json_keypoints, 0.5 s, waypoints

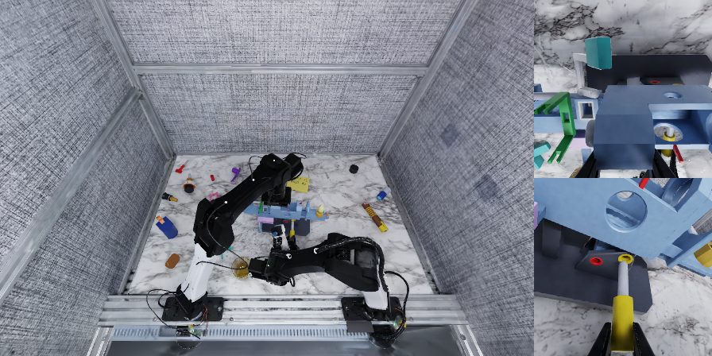R 229 -40 63, 87 -31 -38, -10 -87 49, 16. L 323 21 159, 12 -1 -99, -10 -99 0, 39. Camera -132 55 878, 63 0 -78, 0 -100 0
{"right": {"points": [123.8, -2.3, 108.0, 230.4, -23.9, 54.1, 226.7, -55.5, 71.8]}, "left": {"points": [308.8, 21.9, 277.9, 320.2, -8.6, 158.7, 326.3, 50.0, 158.9]}}

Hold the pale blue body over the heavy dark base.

{"right": {"points": [133.3, -3.4, 107.8, 239.0, -33.3, 58.3, 236.9, -50.9, 68.7]}, "left": {"points": [308.7, 21.9, 277.9, 320.8, -1.6, 158.7, 325.5, 43.1, 158.9]}}
